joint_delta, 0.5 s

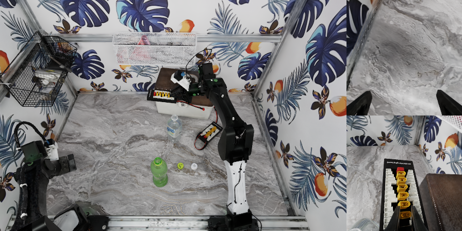R joints 12 131 132 -49 -55 -48, 511 -56 252, 20 88 -42, 98 -19 8, 17. L joints 31 57 39 -44 6 9, 213 417 107, 45 18 -88, 36 -93 -1, 92. Camera -122 -60 885, 62 0 -78, 0 -100 0

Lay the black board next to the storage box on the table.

R654572539773686577483 L500500507492505506500
